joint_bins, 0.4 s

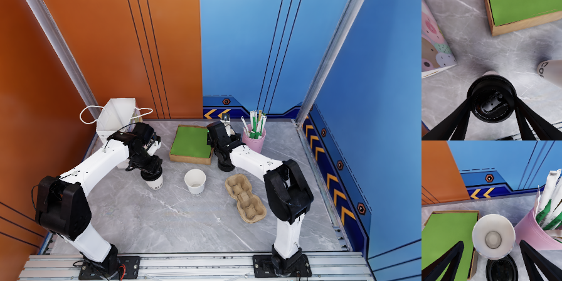R joints 31 107 78 -9 33 23, 485 -117 168, 85 -12 -51, -14 -99 -1, 93. L joints -18 95 79 -60 1 2, 338 195 131, 23 -8 -97, -34 -94 -1, 68. Camera -137 -47 858, 65 -1 -76, -1 -100 0

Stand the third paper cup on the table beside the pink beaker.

122 140 139 126 123 124 254 128 128 130 127 128 128 169
